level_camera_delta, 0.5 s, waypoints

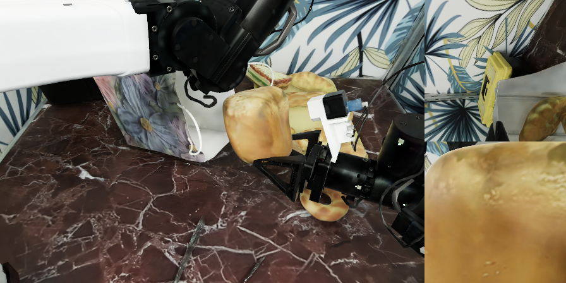R 101 322 266, -86 17 48, 51 33 80, 84. L -33 208 411, -24 33 91, 31 92 -25, 2. Camera 511, 1 74 67, 100 -1 0

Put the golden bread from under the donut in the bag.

R471488528499498500498 L500497499500500499498
